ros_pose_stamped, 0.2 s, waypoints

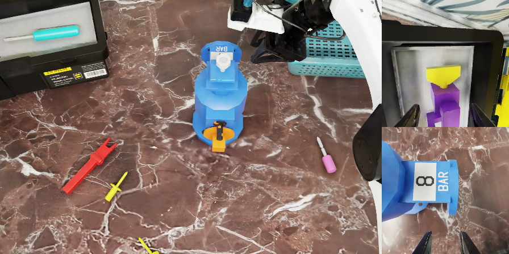R 480 -115 135, 3 55 -83, 100 -5 0, 35. L 503 436 153, 25 27 -93, 92 22 32, 60. Camera 7 -2 857, 41 1 -91, 0 -100 -1
right_pose: {position: {x: 0.4803, y: -0.1154, z: 0.1351}, orientation: {x: -0.694, y: -0.659, z: -0.211, w: 0.197}}
right_gripper: {position: 0.0346}
left_pose: {position: {x: 0.5026, y: 0.4362, z: 0.1532}, orientation: {x: 0.594, y: 0.782, z: 0.186, w: 0.021}}
left_gripper: {position: 0.0602}

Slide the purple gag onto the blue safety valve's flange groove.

right_pose: {position: {x: 0.4803, y: -0.1154, z: 0.1350}, orientation: {x: -0.694, y: -0.659, z: -0.211, w: 0.198}}
right_gripper: {position: 0.0336}
left_pose: {position: {x: 0.5071, y: 0.4427, z: 0.1308}, orientation: {x: 0.592, y: 0.785, z: 0.185, w: 0.008}}
left_gripper: {position: 0.0599}
